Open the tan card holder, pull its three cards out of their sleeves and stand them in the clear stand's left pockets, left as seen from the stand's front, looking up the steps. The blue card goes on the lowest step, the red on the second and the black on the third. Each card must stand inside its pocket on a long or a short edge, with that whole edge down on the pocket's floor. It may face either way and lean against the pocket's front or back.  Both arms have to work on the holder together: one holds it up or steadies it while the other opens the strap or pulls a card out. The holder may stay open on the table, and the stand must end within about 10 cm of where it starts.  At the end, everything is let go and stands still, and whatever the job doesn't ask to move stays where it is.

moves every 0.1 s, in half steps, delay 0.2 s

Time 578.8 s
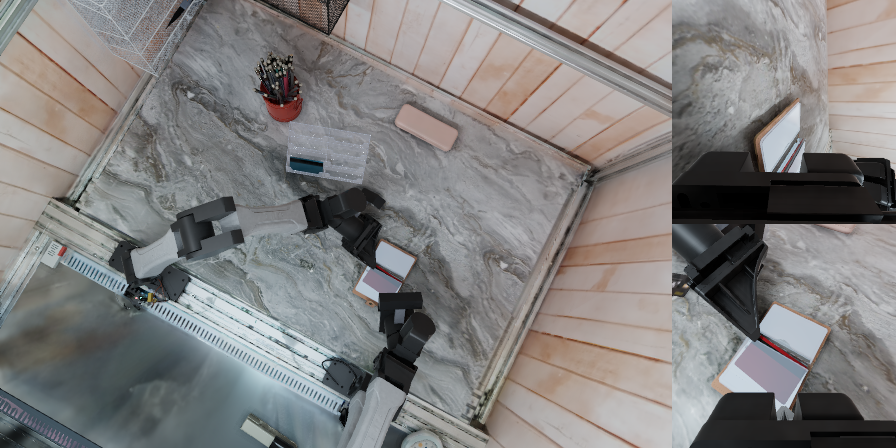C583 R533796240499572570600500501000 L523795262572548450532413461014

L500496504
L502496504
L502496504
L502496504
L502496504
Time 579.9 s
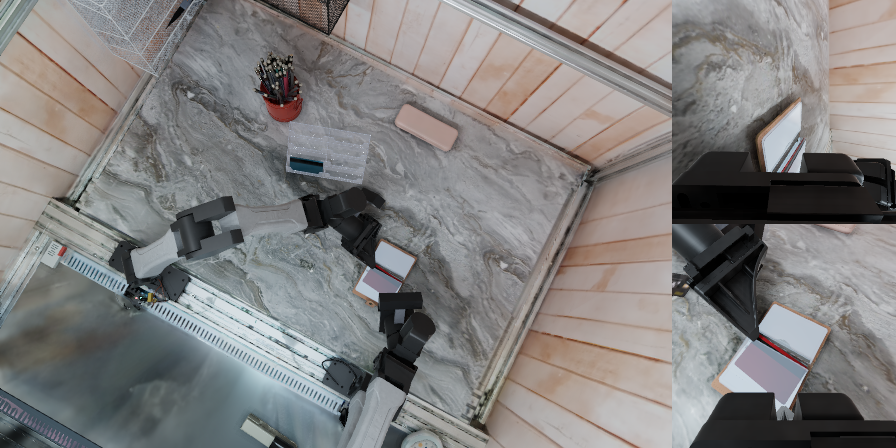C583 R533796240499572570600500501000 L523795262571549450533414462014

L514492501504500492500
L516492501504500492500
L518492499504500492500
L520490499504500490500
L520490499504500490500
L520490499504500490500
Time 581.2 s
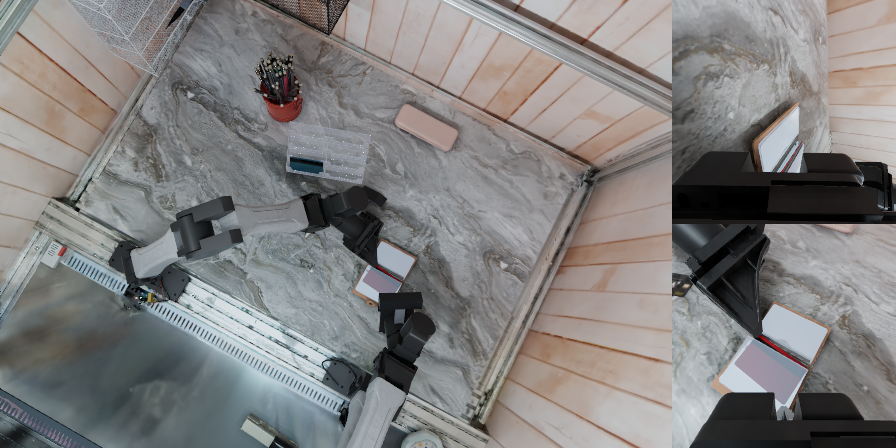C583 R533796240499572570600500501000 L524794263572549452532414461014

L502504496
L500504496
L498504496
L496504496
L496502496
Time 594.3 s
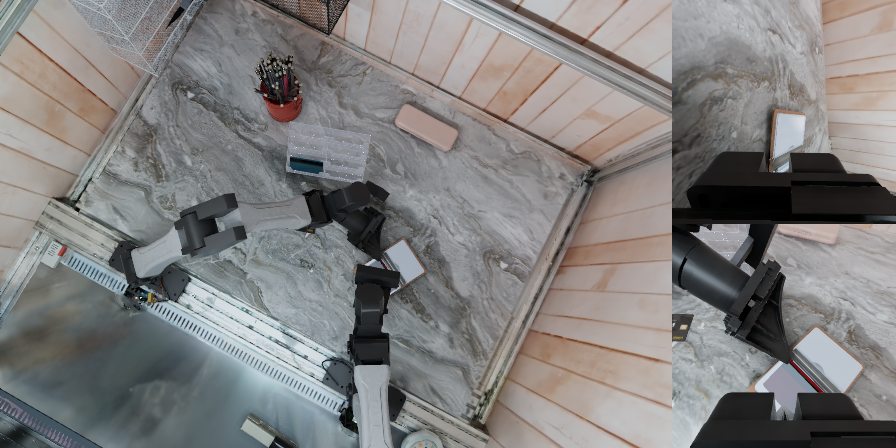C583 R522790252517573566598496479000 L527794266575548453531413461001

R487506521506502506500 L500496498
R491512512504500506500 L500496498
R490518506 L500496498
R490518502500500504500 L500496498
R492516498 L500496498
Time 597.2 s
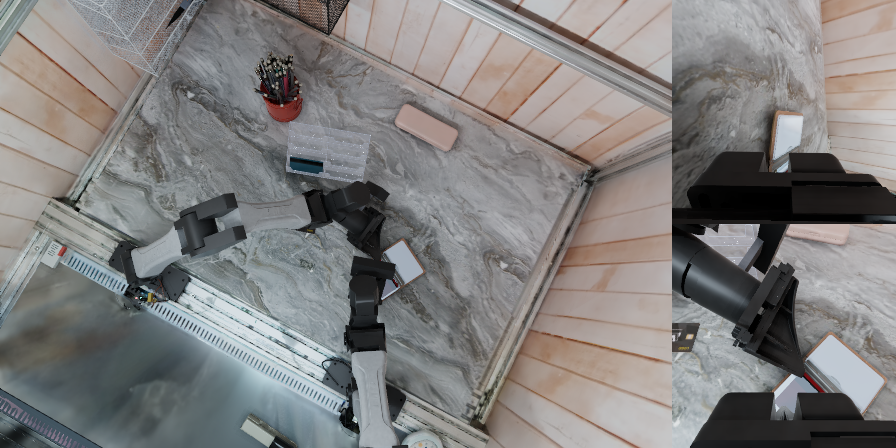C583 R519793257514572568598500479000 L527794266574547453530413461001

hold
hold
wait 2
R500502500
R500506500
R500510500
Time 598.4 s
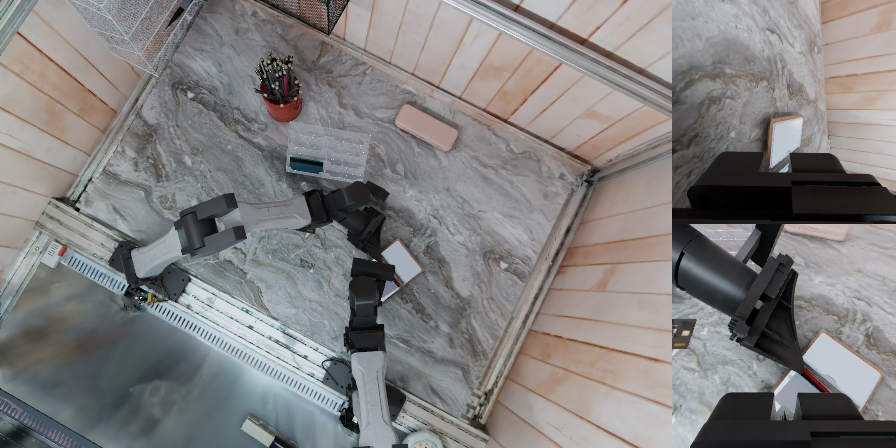C583 R519794256515572568598499479000 L527794266575547453530413461001

R496518496
R496518496
R494516494 L498498498
R494516494494498502500 L498498496
R494516492494498502500 L498498496
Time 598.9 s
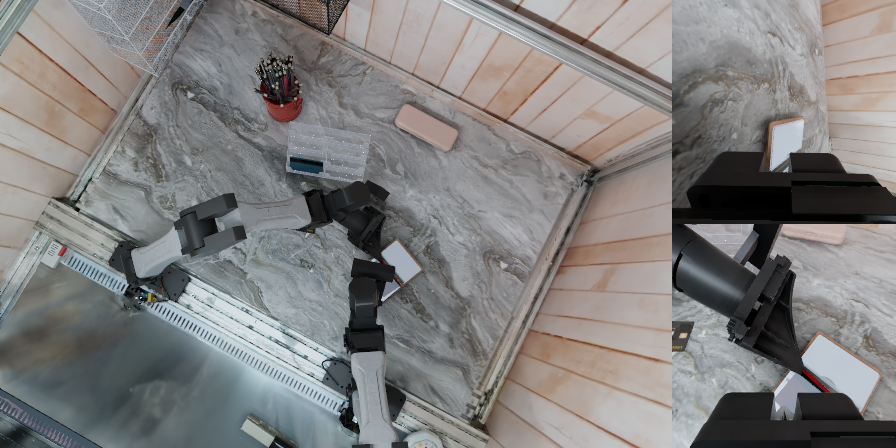C583 R520795257516570569597499478000 L527794267575548454531414460001

R494516492494498502500 L498498496
R492516492494498502500 L498498498
R492516492494498502500 L498498496
R492516492494498504500 L498498496
R492516492494498504500 L498498496
R492516492494498504500
R492516492494498504500 L498498496
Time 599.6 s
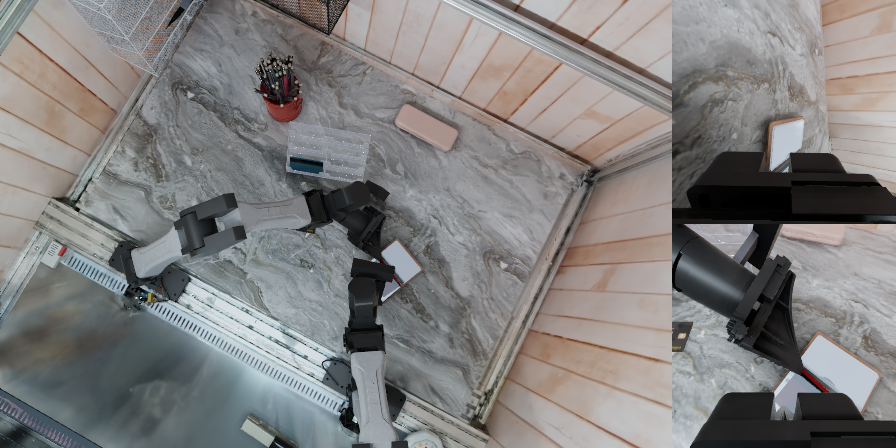C583 R520795257517570569597498478000 L527794267575548454530414460001

R492516492494498504500
R492516492494498504500
R492516492494498504500 L502498500
R492516492494498504500 L504498504
R492516492494498504500 L508498508500500498500
R492516492494498504500 L510498510
R492516492494498504500 L514498509500500494500
R492516492494498504500 L516496509502498494500
R492516492494496504500 L516498509502498494500
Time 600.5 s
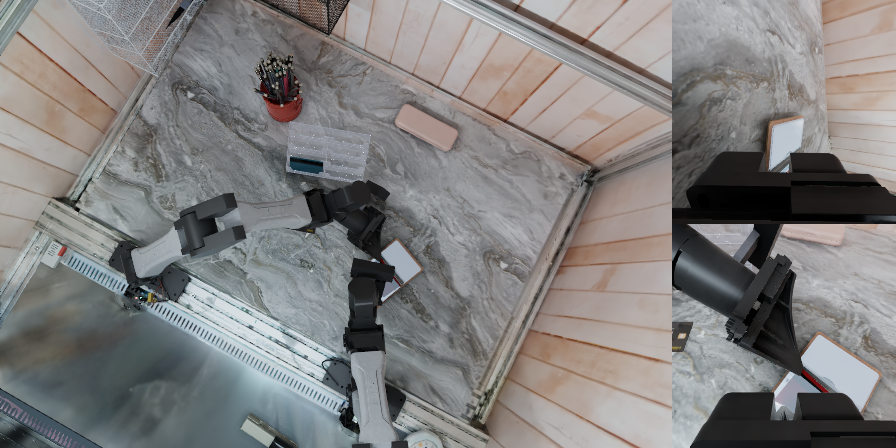C583 R520794257517570569597498478000 L527794267574548453531414460002

R492518490494496504500 L516500509500498494500
R492518490494496504500 L516500507500498494500
R492518490494496504500 L516500507502498494500
R492518490494498504500 L514500507502498494500
R492518490494498504500 L514500507500498494500
R492518490492496504500 L514500507
R490518490492496504500 L512500507
R490518490492496506500 L510502508
R490518490492496506500 L508502506
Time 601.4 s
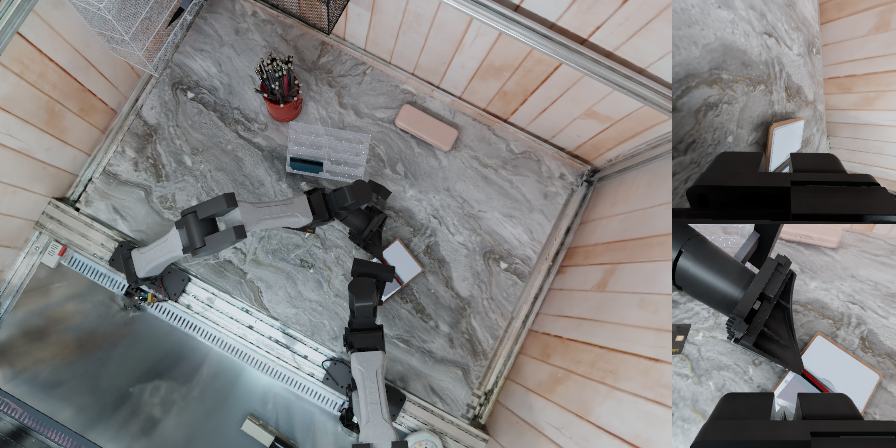C583 R520794257518570569597498477000 L528793267575547452529413461002

R489518488492496506500 L506502506
R488518491492494506500 L504502504
R488518491492494506500 L502504504
R488518491492494506500 L502504502
R486518491492494506500 L502504502
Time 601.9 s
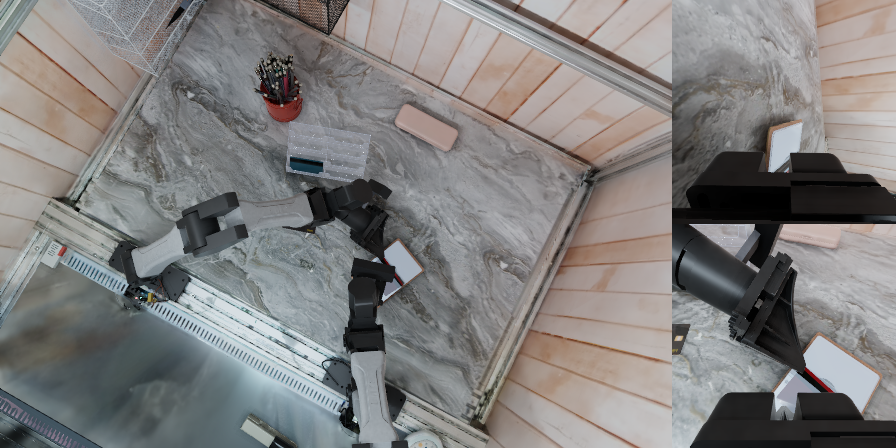C583 R521794257519570569597497476000 L529793267576545453528412461002

R486518491492494506500 L500504502
R486518491492494506500 L500504502
R488518491492496506500 L500504502
R487518489492496506500 L498504500
R487518489492496506500 L498504500
R488518491492496506500 L498504500
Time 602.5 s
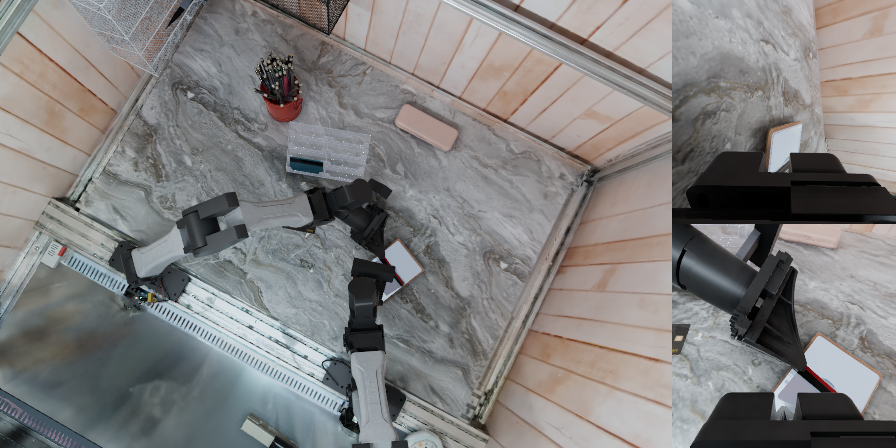C583 R521794257519570569597497476000 L529793268576545453528412461002

R489518488492496506500 L498504500
R489518488492496506500 L498504500
R490518490492496506500 L496504500
R488518491492496506500 L496504500
R488518491492494506500 L496504500
R488516491494496506500 L496502498
R488516491494496506500 L496502498
R487516489492496506500 L496502498
R489516488492496506500 L496506498
R489516488492496506500 L496508498
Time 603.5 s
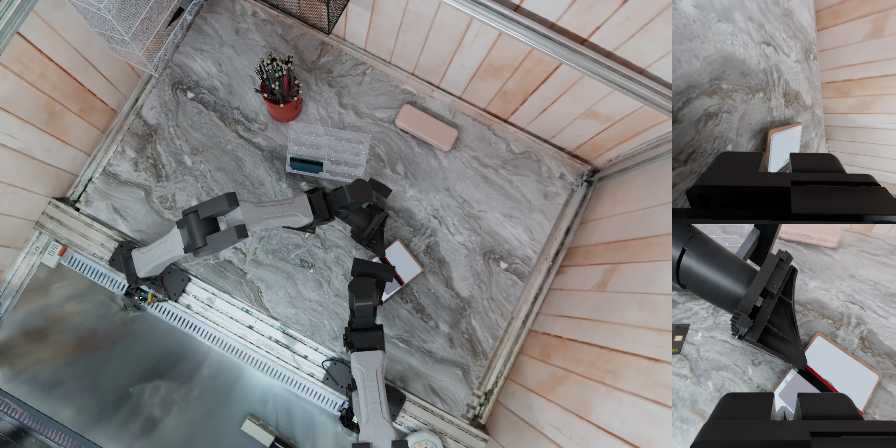C583 R521794257519570569597497476000 L530793268576545454528413461002

R489516488492496506500 L496510496
R487516489492496506500 L496512496500502502500
R487516489492496506500 L496512496
R487516489492496506500 L496512498
R489516488492496506500 L496512498
R489516488492496506500 L496512498
R489516488492496506500 L496512498500502502514
R487516489492496506500 L496510498500502502508
R488516491494496506500 L496510498
R490514490494496506500 L498512498500502504494
R490514490494496506500 L498506498498500502506
R490514490494496506500 L498504500
R488514491494496506500 L496510498
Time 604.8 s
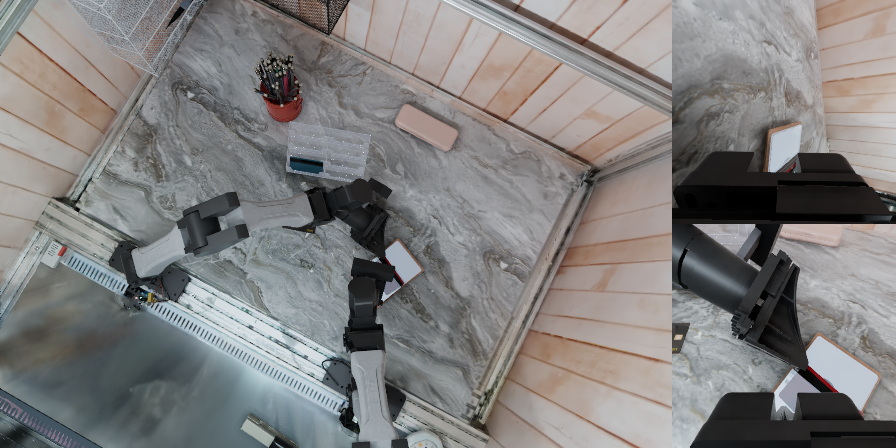C583 R520795257518570569597497477000 L530793268576545454527412460007

R490514490494496506500 L496510498
R490514490494496506500 L496510498
R490514490494496506500 L494508500
R488514491494496506500 L496508500
R488514491494496506500 L496508500
R488514491494496506500 L496508498
R490514490494496506500 L496508498
R490514490494496506500 L496506500
R490514490494496506500 L498504502
R488514491494496506500
R488514491494496506500
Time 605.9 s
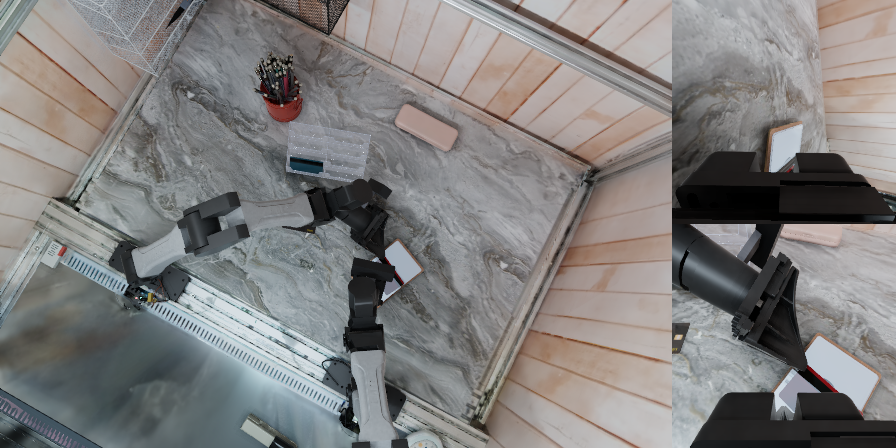C583 R520795257518570569597497477000 L529794268576546453529413461008

R488514491494496506500
R490514490494496506500
R490514490494496506500
R490514490494496506500 L502500498
R490514490494496506500 L502500494502502500500
R488514491494496506500 L504500494
R488514491494496506500 L506500494
R488514491494496506500 L506500492
R490514490494496506500 L508498492
R490514490494496506500 L508498492
R490514490494496506500 L508498494
R490514490494496506500 L508498496
R488514491494496506500 L508496498
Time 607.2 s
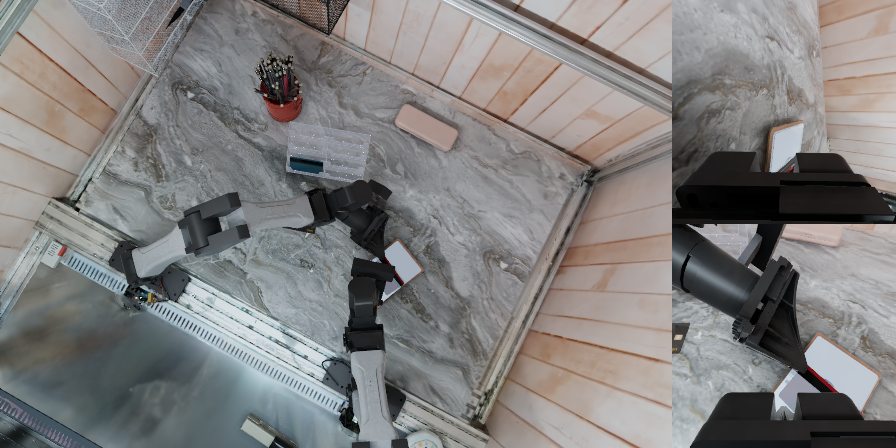C583 R520795257518570569597497477000 L529795267575546453529413461008

R488514491494496506500 L508496498502502498495
R488514491494496506500 L506496498502502498495
R490514490494496504500
R490514490494496504500
R490514490494496506500
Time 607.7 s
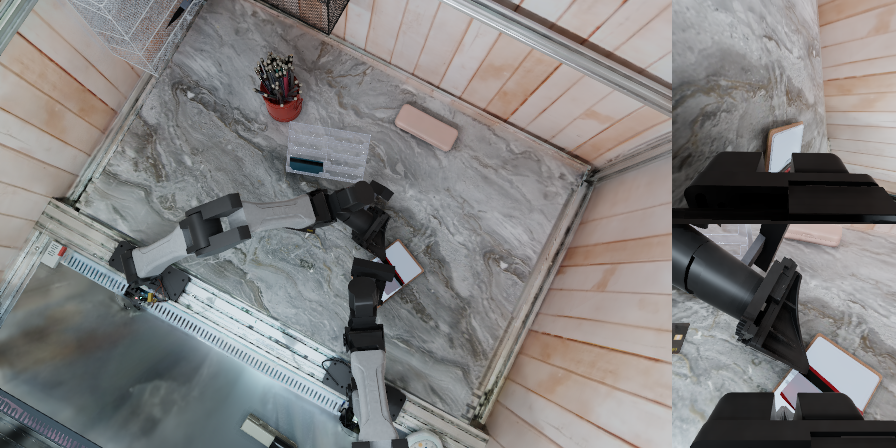C583 R520795257518570569597498477000 L530795267575546453528413460003

R490514490494496506500 L500496500500500500508
R490514490494496506500 L502496500
R490514490494496506500 L500496500
R490514490494496506500
R488514491494496504500 L500496500
R488514491494496506500
R490514490494496506500
R490514490494496504500
R490514490494496504500
R490514490494496506500
R490514490494496506500
R490514490494496504500
R490514490494496506500
R490514490494496506500 L496500496500508500500
R490514490494496504500 L490502494498514502500
R488514491494496506500 L488502495498520504500
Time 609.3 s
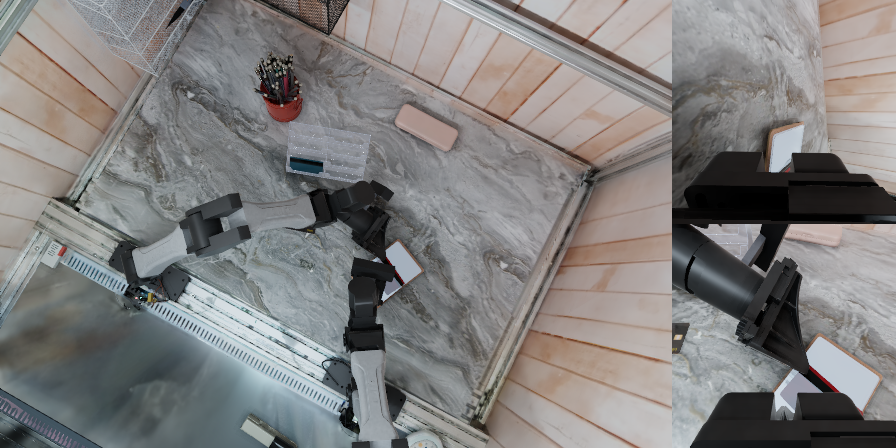C583 R520795257518570569597498477000 L530795267575546453529413460003

R490514490494496506500 L484504495496526504500
R490512490494496504500 L482504495494530506500
R490514490494496504500 L478504493492532506500
R490514490494496504500 L474504491490534506500
R490512490494496504500 L472504491490534506500
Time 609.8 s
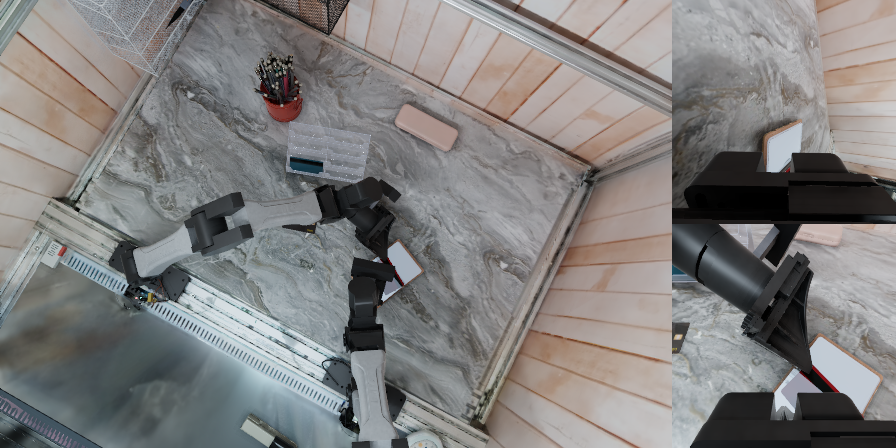C583 R520795257518570569597498477000 L531795267570548446524414455003

R490512490494496504500 L476502493490532506500
R490512490494496504500 L480500497490530504500
R490512490494496504500 L486498499490526502500
R490512490494496504500 L490496500492524502500
R490512490494496504500 L492496500494520500500
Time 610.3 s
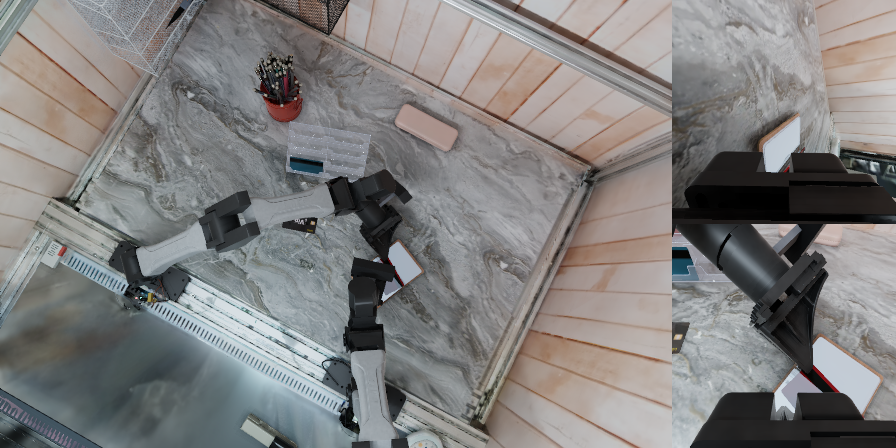C583 R520795257518570569597498477000 L531794267559548435517414452003

R490512490494496504500 L494494504496516498500
R490512490494496504500 L490494502496510498500
R492512490496496504500 L490494504494506500500
R490512490494496504500 L490494504494504500500
R490512490494496504500 L490494504494504500500
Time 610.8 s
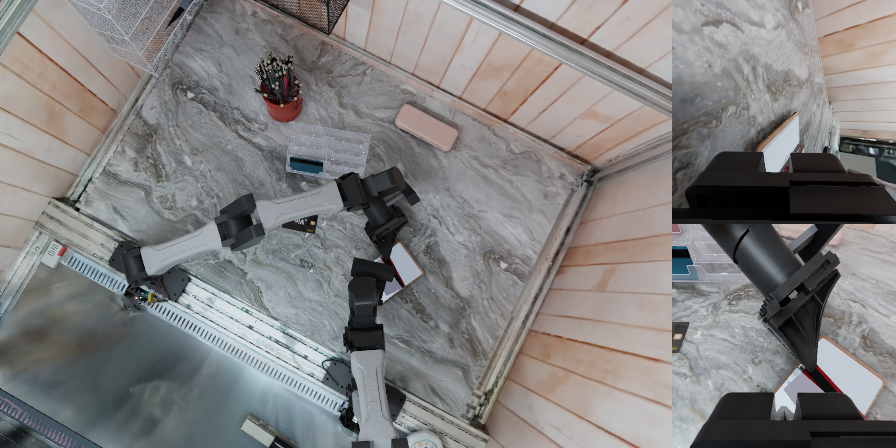C583 R520795257518570569597497477000 L532794267553547429512414451002

R492512490494496504500 L492494504494502500500
R492512490494496504500 L492494502492502500500
R492512490494496504500 L492494502492502500500
R492512490494496504500 L492496502494502500500
R492512490494496504500 L494496502494502500500
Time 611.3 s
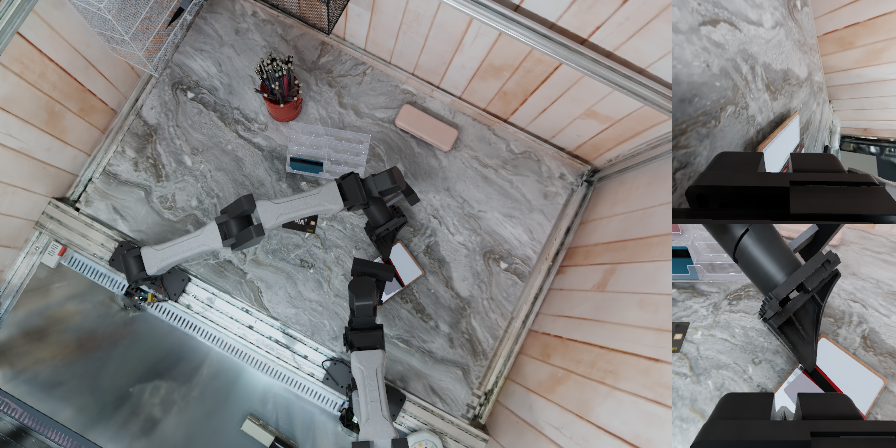C583 R520795257518570569597498477000 L532794267552547429511414451002

R492512490494498504500 L496498502
R494512490494498504500
R496512490494498502500
R496512490494498502500
R496512490494498502500 L502496498
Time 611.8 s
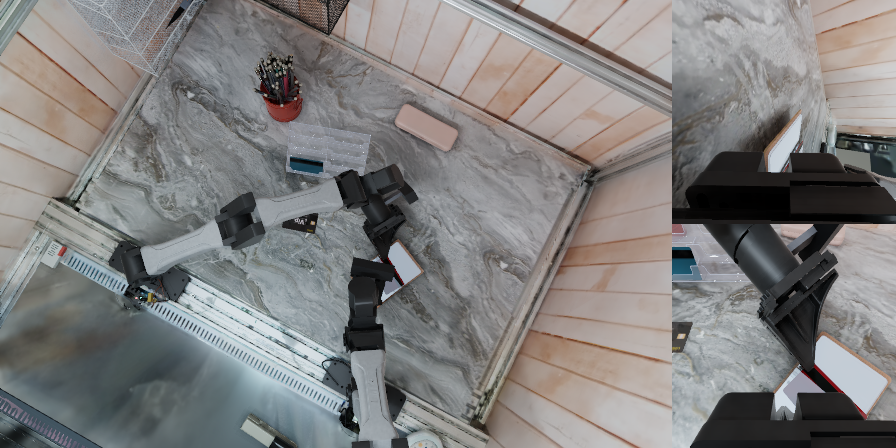C583 R520795257517570569597498478000 L531794267551545427511412453002

R496512490494498502500 L502496498
R496512490494498502500 L502498500
R496512490494498502500 L502498500
R496512490494498502500 L502498500
R496512490494498502500 L502498500
R496512490494498502500
R496512490494498502500
R496512490494498502500
R496512490494498502500
R496512490494498502500
R496512490494498502500
R496512490494498502500 L512492503502494494490
R496512490494498502500 L522488509502488490498
R496512490494498502500 L523484515502482490499
R496512490494498502500 L527478521504478490499
R496510490494498502500 L531476527506474492499
R496510490494498502500 L536474534506470492499
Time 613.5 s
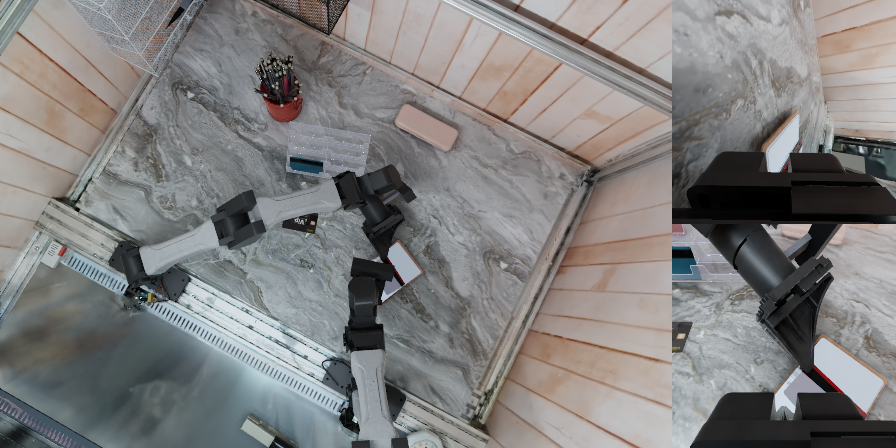C583 R520795257517570569597498478000 L531795267554543427513411457001

R496510490494498502500 L538474542508468492499
R496510490494498502500 L540474548510468492499
R496510490494498502500 L542472554510468490499
R496510490494498502500 L541470556512468489499
R496510490494498502500 L539470558512468489499
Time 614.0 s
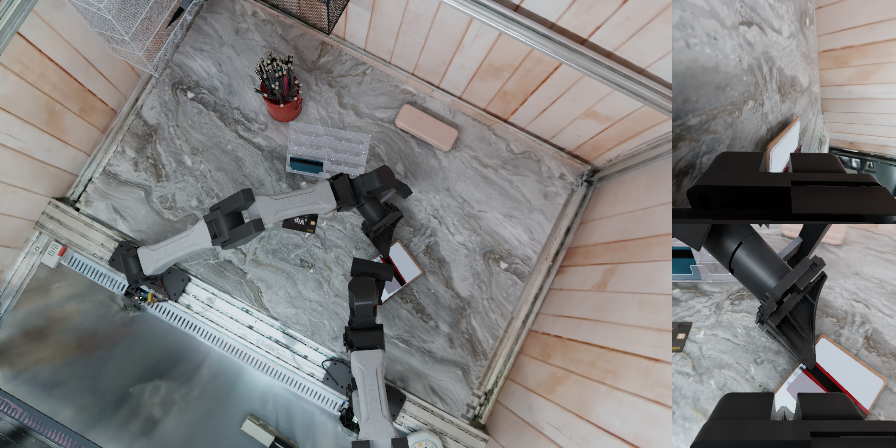C583 R520795257517570569597498478000 L532795268561541432519409462001

R496510490494498502500 L539468560514468489499
R496510490494498502500 L539468564514468489499
R496510490 L537466564514468489499
R496510490 L531468559512472491499
R496510490 L524470545510478494499
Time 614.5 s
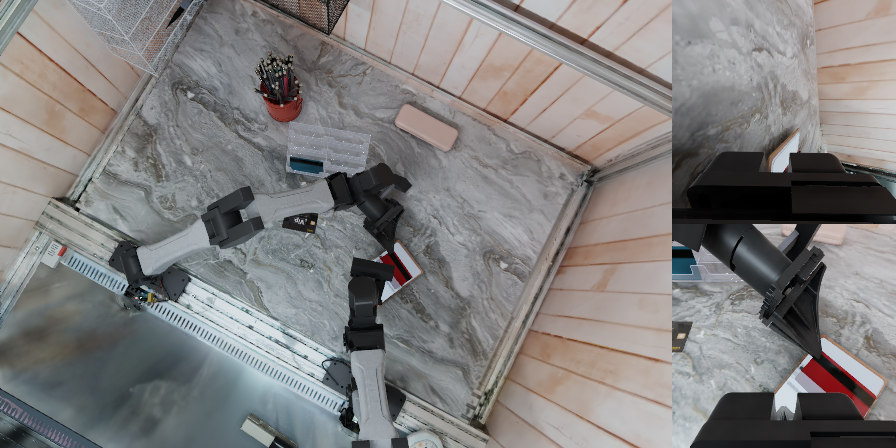C583 R520795257517570569597499478000 L535794272567541438522409464001

R496510490 L517478529510484494500
R496510490 L513484519508488496500
R496510490 L511486516508490498500
R496510490 L509488516508490498500
R496510490 L509488516508490498500
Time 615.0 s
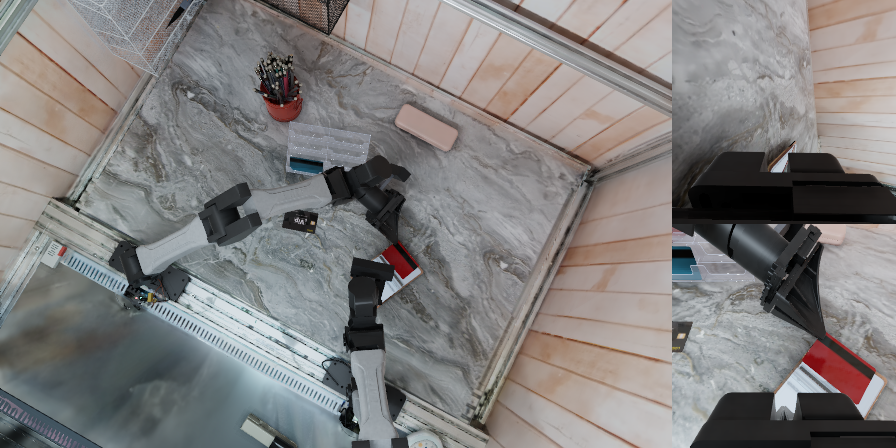C583 R520795257517570569597499478000 L538792276572540443522409465001

R496510490 L507490514508492498500
R496510490 L506492510506494498500
R496510490 L502498506
R496510490
R496510490 L498504500
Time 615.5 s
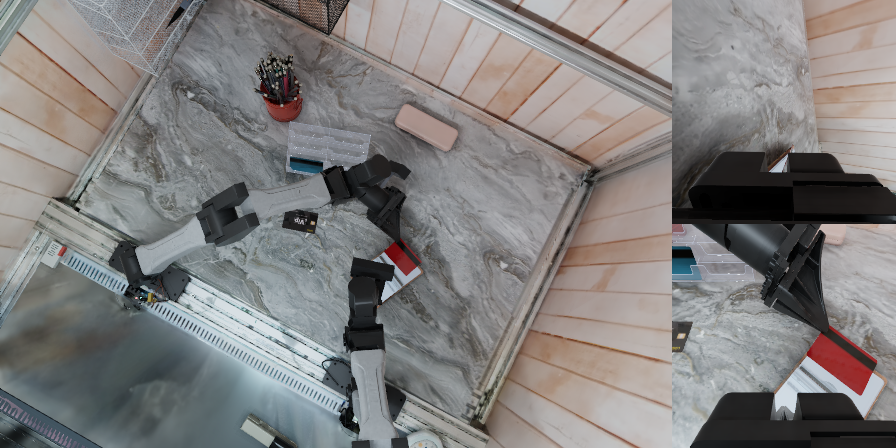C583 R520795257517570569597499478000 L539790278575541447523410462000

R496510490 L498504500
R496510490 L498504500
R496510490 L498504500
R496510490
R496510490
R496510490
R496510490
R496510490
R496510490
R496510490
R496510490
R496510490
R497494482488498503500 L498484502505506486500
R501478474480498503500 L498466502511510470500
R501458480484498503500 L492452502520516459500
R504436498496500500500 L492434504530518449500
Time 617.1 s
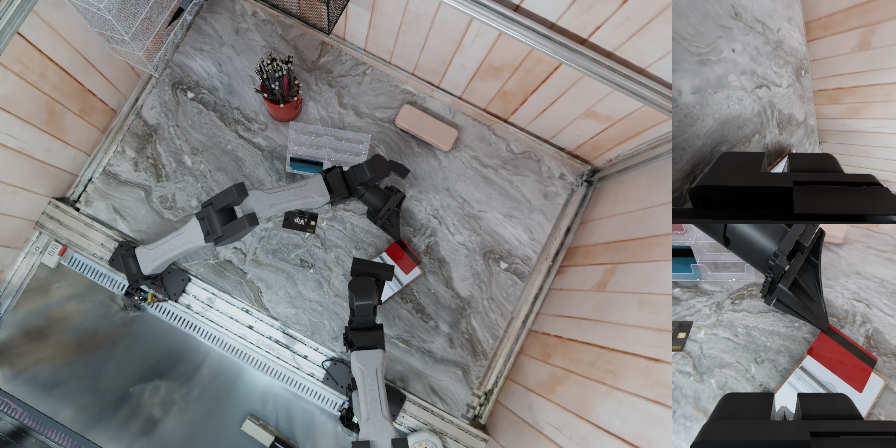C583 R519795257516572567598499479000 L538791278575541448522410461000

R507432522512502497500 L494422504536518442500
R510430544524504497500 L492416504539520438500
R510440550526504497500 L483418513541516440500
R508444548524502497500 L471426521543514442500
R514440535522502497500 L456438538540506450500
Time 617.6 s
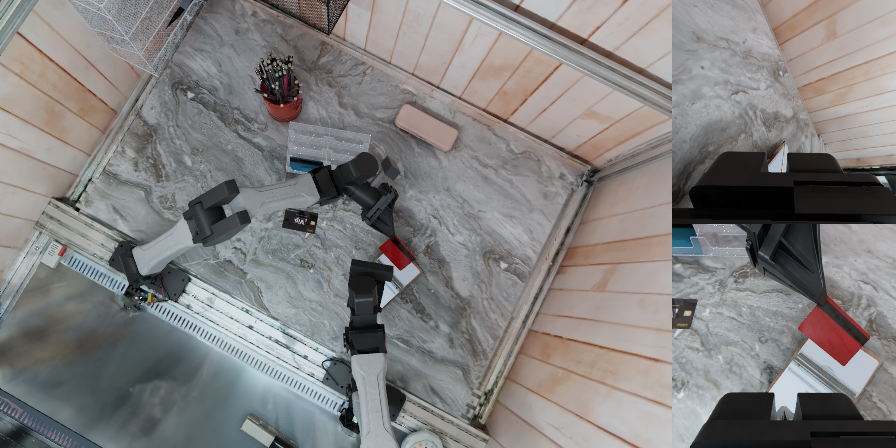C583 R518793251512580559598499481000 L534783280579530447495416446000

R517436525520500497500 L448446550538500456500
R523430517518500497500 L442452557536496460500
R521434523518500495500 L460458544529498467500
R521432525520500495500 L462458540529498469500
R521428527522500495500 L458460538531498469500
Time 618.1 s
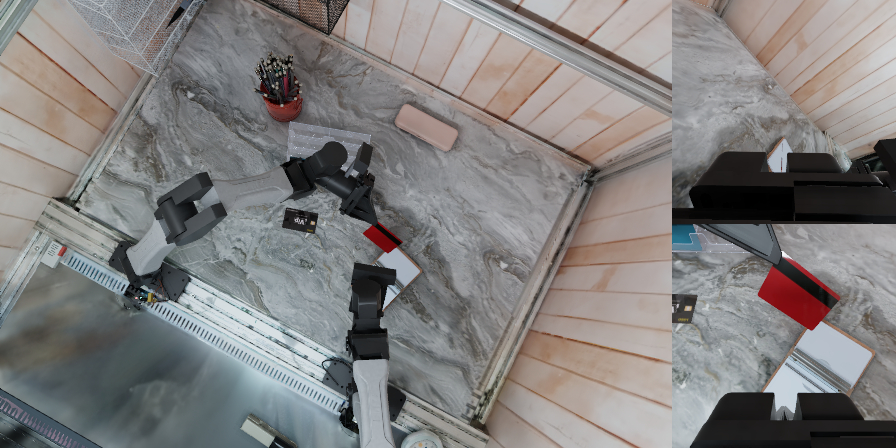C583 R519792247511582557598500481000 L523777288585524453483429432000

R525424527524500495500 L442462541531498471500
R523426533526500493500 L456462538527498473500
R523424533526500493514 L456458542529498471500
R523424531526498493509 L452460540529498471500
R527420529528500493507 L440462541531498471500
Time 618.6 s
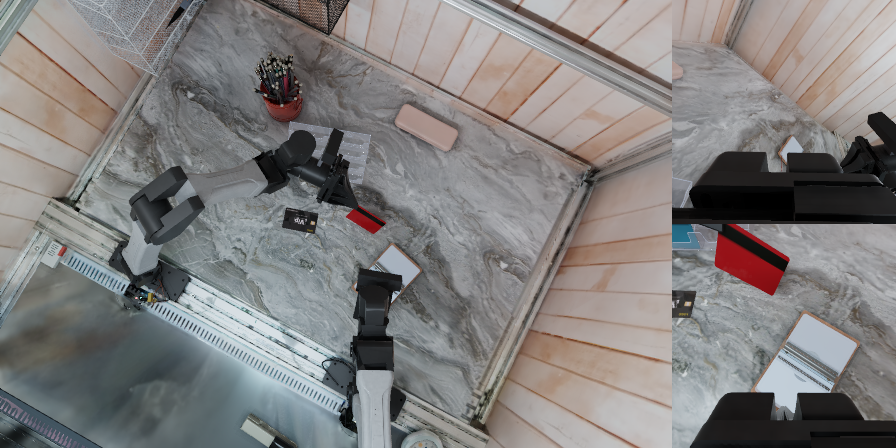C583 R521788243511583555598500481000 L512774297590520461479442421000

R525424533528500493495 L453464534527500475500
R525424531528500493512 L454460538529500473500
R527422531528500493509 L452458538531500473500
R531416531528500493500 L440460539533498473500
R530420535528500491500 L451464534529500475500
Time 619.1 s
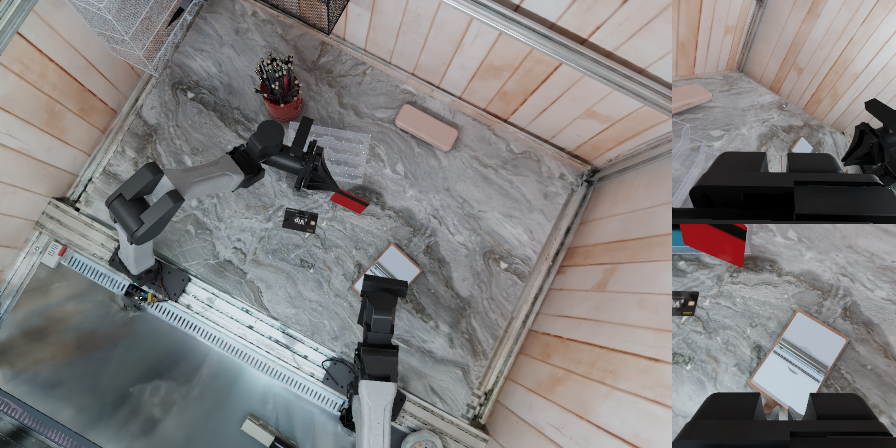C583 R523784240510582556598501481016 L499769307594513469477457413000

R526426541530502489506 L451464534527498475500
R522434545530502489506 L449466534527498477500
R524436549532506489505 L438468537529498477500
R524436551532506489500 L451468532525498479500
R524436551532506489508 L452468536525498479500
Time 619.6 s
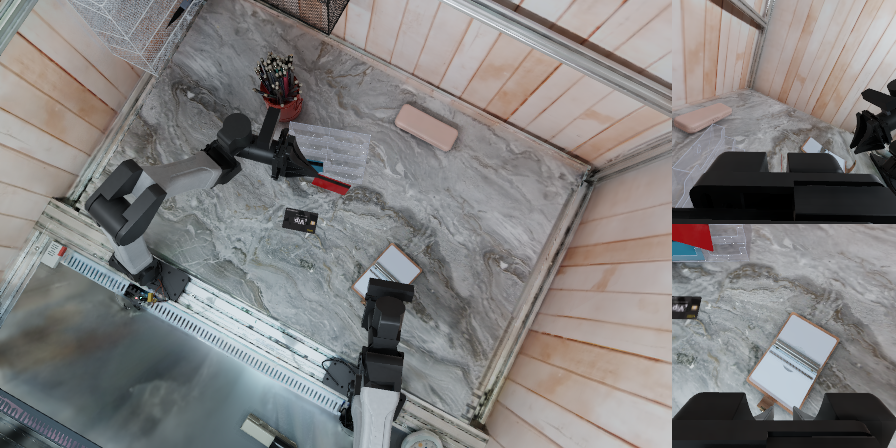C583 R524781239509582557598502481022 L488766315597507476479469407000

R524436551532506489508 L453474534523498481500
R524436551532506489505 L451478532521498483500
R524436551532504489500 L455480530519498485500
R522442549530504489500 L475480515516502489500
R518456539524504491500 L490488510512504493500
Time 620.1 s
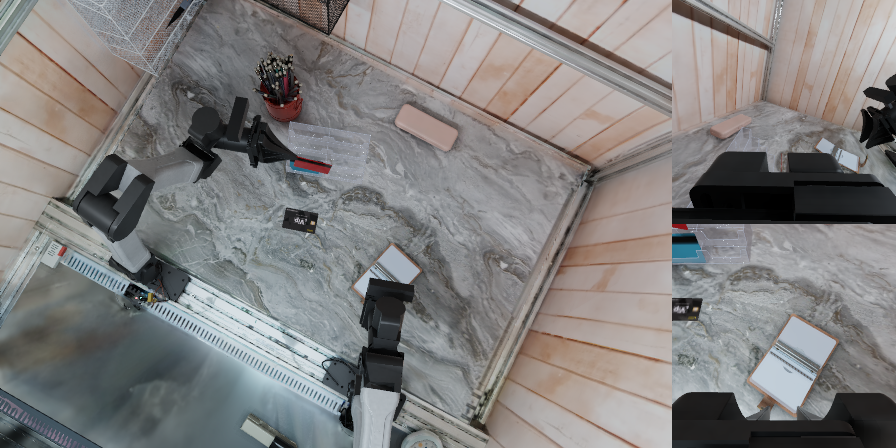C583 R525779240510580559598502481031 L477764325599501483483481403000

R511476526514502493500 L498496510508504496500
R507490512506500498500 L501502516506504496500
R502498504 L501504522506502496500
L503508524
L505512522
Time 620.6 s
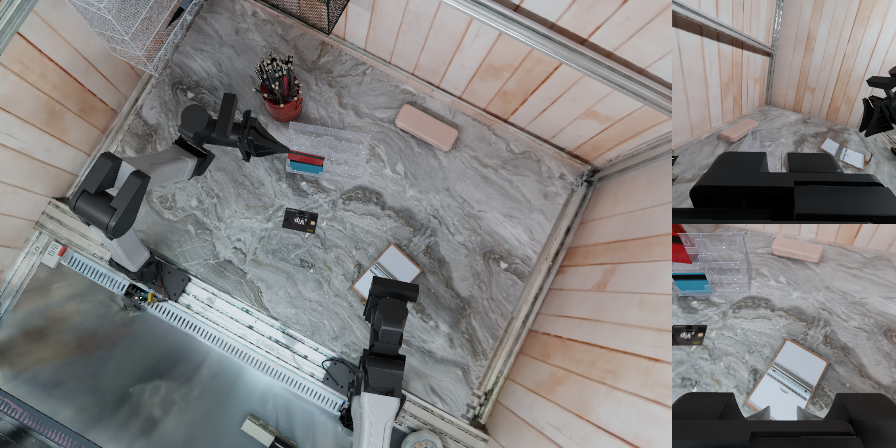C583 R527773246514572567598500479031 L474763328599498484484486402000

L507512520
L507510520
L505508516
L505506512
L506506506
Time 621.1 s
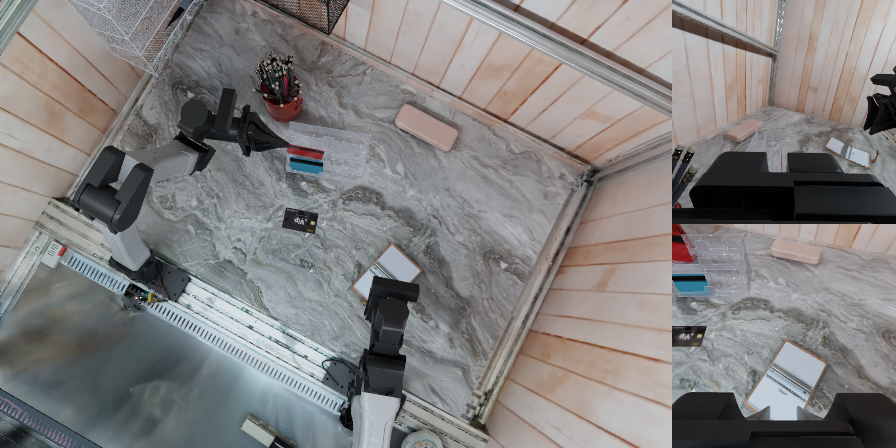C583 R528773246515572568598500479031 L474764332599498485484488402000

L506506504
L508508504
L508508504
L506506504
L504502500
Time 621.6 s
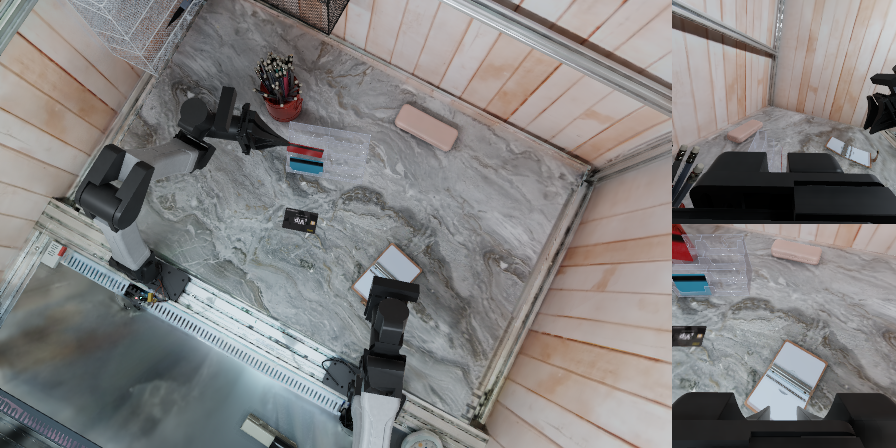C583 R528773246514572568598500479031 L474764332599498484484488402000

hold
hold
hold
hold
hold
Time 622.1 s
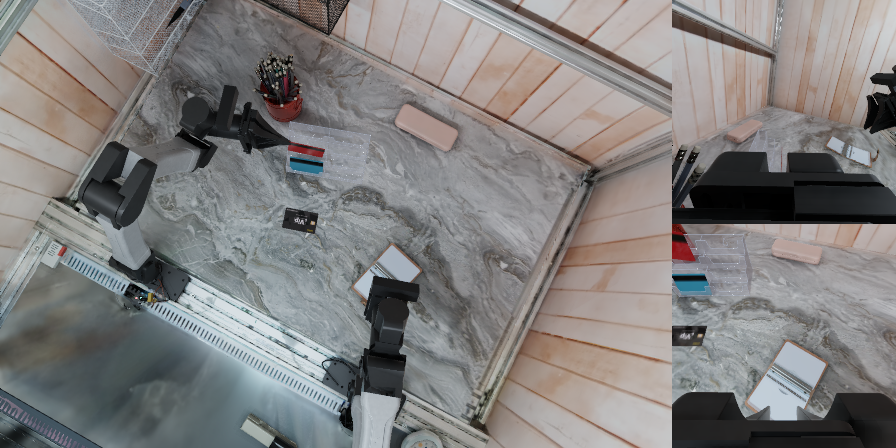C583 R527773246514572568598500479031 L474764333599497483483488402000

L500510510498500498500
L499520520
L499528514
L494528508
L494524500
L494522498
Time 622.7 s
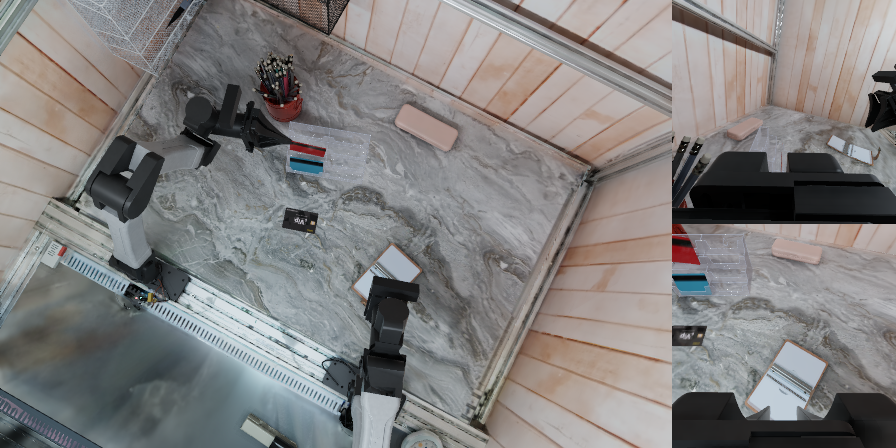C583 R527773246514572568598500479031 L475769334598497482482486403000

L494524498
L494518496
L492520494
L492520492
L492526492
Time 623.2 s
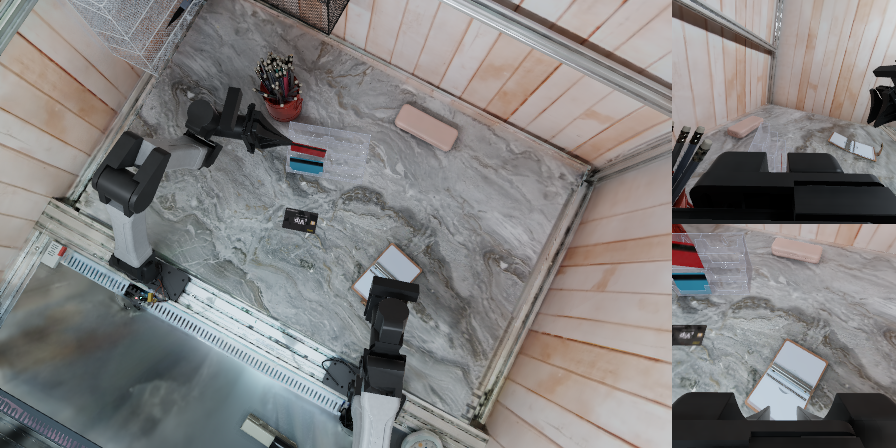C583 R527773246514573567598500479031 L475771334598496482481489402000

L492532490
L492526492
L492520492
L494512492
L494510492
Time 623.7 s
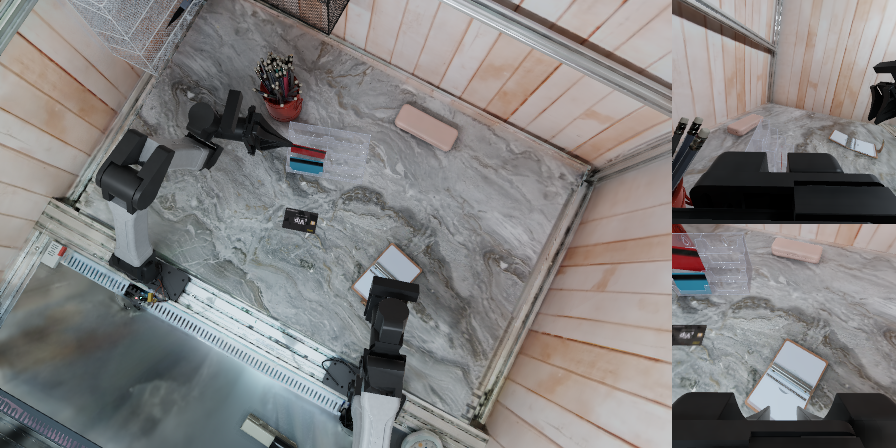C583 R527773246514573567598500479031 L475774334598496482481489402000

L494512492
L494512492
L494510494
L496504498
hold
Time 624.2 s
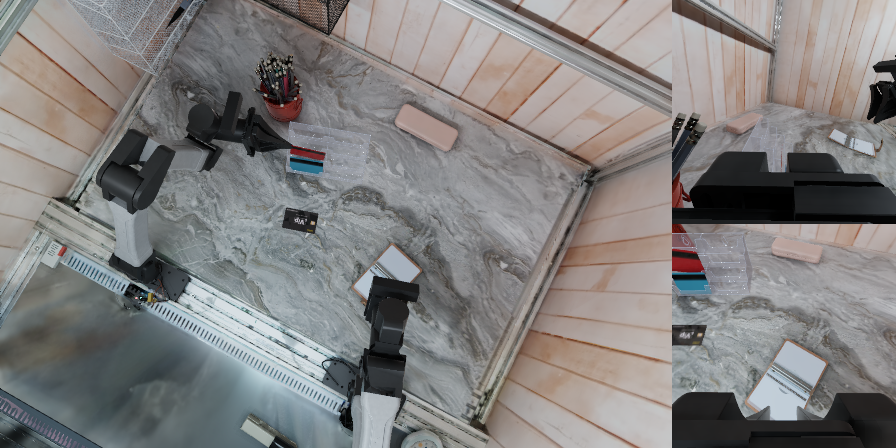C583 R527773246514573567598500479031 L474775333598496482481488402000

hold
hold
L498508504500500498505
L500516506
L500516506
L500516504
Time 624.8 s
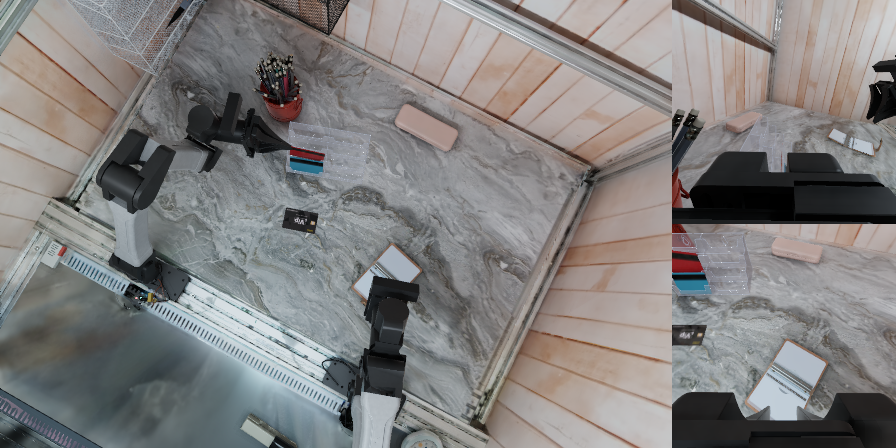C583 R527773246514573567598500479031 L474776333598496482482487402000

L498508504
L498506506
L496510504
L496512502
L496512502
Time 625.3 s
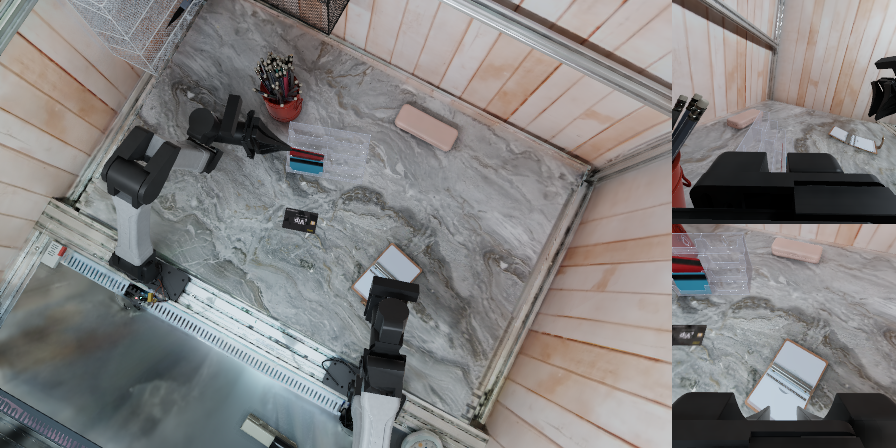C583 R527773246514573567598500479031 L473779334598495483482487402000

L496512500
L498510500
L498508498
L500506498
L500506498
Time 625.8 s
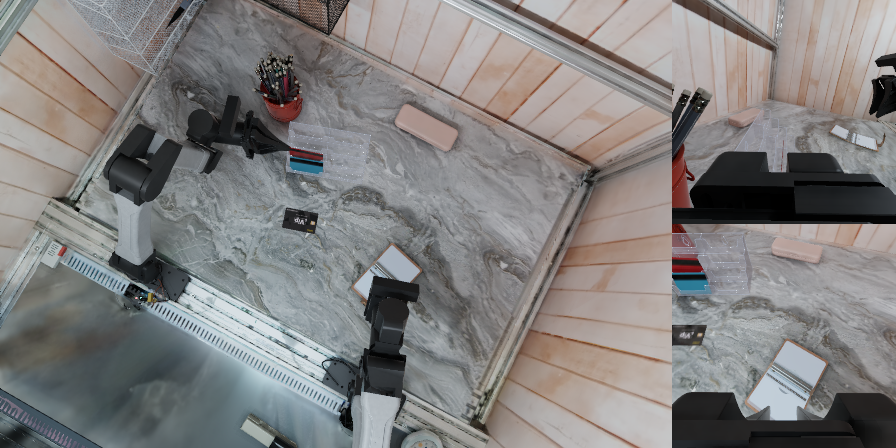C583 R527773246514573567598500479031 L472780334598495483482488402000

L500506498
L500506498
L500504498
hold
hold
L500502500500500500514
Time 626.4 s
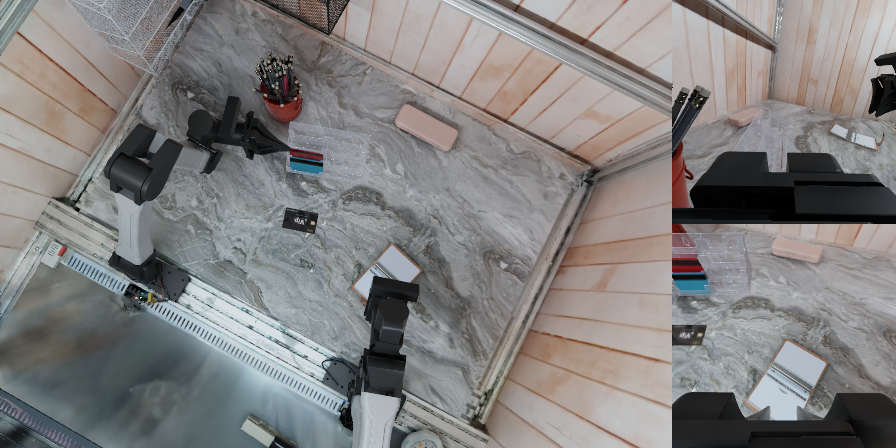C583 R527773246514573567598500479031 L472781334598495482482488402000

L500502502500500500513
L500500502500500500510
L500496502
L502494504
L502494504
L502494504
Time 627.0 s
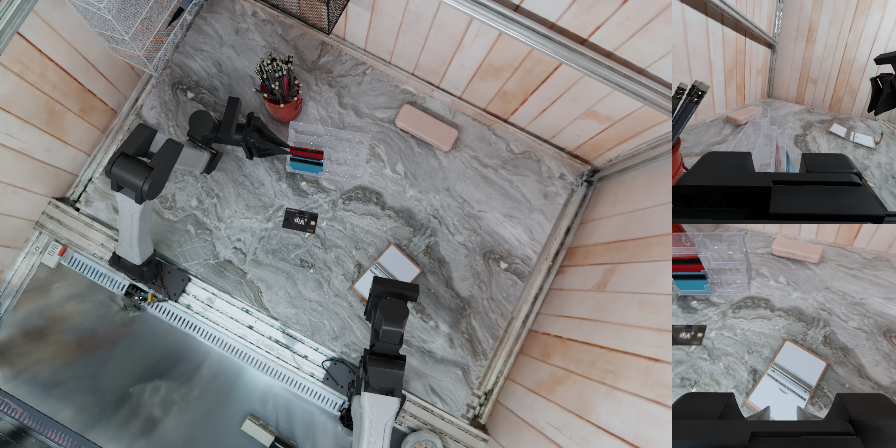C583 R527773246514573567598500479031 L472782333598496482481487403013

L502494502
L500494502
L500496502
L500496502
L500496502
L500496502
L500496502
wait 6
L490494500500502500500
L480492499
L470496499498504506500
L464500498496504510500
L464492492499504514500
L463490486499504518500
L470490453501506530500
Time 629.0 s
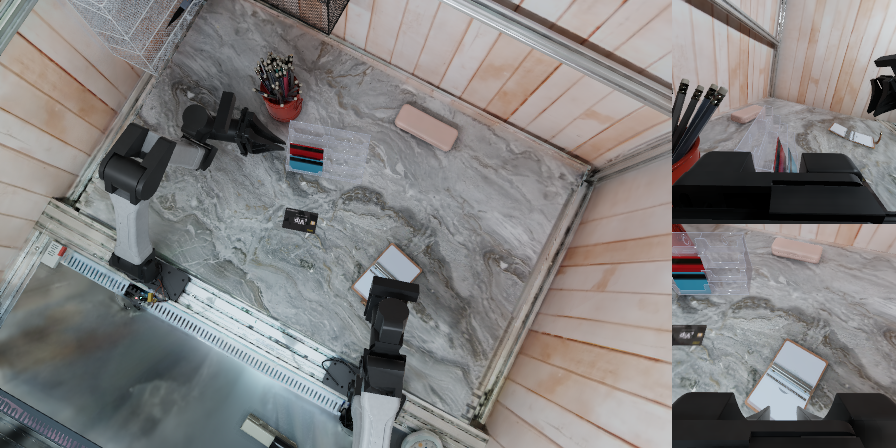C583 R527773246514573567598500479031 L467780336599498483483486402013

L475496423502508540500
L478512417498506540500
L484532413498506548500
L488548410496504556500
L497550422501502562505
